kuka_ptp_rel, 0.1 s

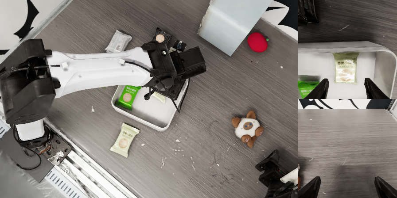R joints 1 92 21 42 4 1, 378 -308 52, 87 -5 -49, -5 -100 2, 85. L joints -33 112 83 -53 -8 -44, 346 108 57, 19 4 -98, 20 -98 -1, 57. Camera 145 5 763, 19 15 -97, 62 -79 0

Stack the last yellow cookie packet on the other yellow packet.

L: PTP_REL {A1 0.02, A2 0.12, A3 -0.19, A4 0.30, A5 0.03, A6 0.09}
L: GRIP(57.7)
